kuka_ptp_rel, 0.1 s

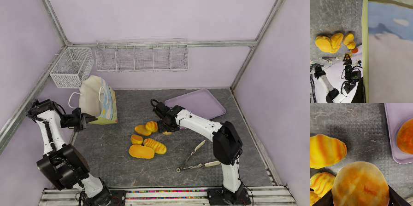R joints 44 116 96 -56 11 34, 339 -19 87, 29 2 -96, 14 -99 2, 70. L joints 34 91 89 -86 53 -60, 304 352 254, 46 -65 -60, 88 23 42, 2. Camera -121 57 881, 64 -1 -77, -2 -100 0

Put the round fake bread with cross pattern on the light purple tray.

R: PTP_REL {A1 -1.74, A2 -0.25, A3 0.08, A4 -0.31, A5 -0.14, A6 -0.97}
R: GRIP(49.9)
L: GRIP(0.0)
